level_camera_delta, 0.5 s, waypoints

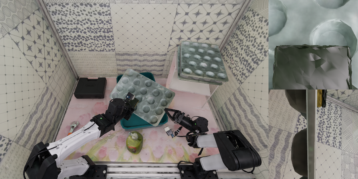R 192 675 400, -82 -13 56, -12 -91 -40, 4. L -25 667 430, 42 49 76, 83 14 -55, 51. Camera 884, 0 77 64, 100 0 0

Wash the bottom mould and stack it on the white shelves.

R500494499503500501496 L546512471501493501496
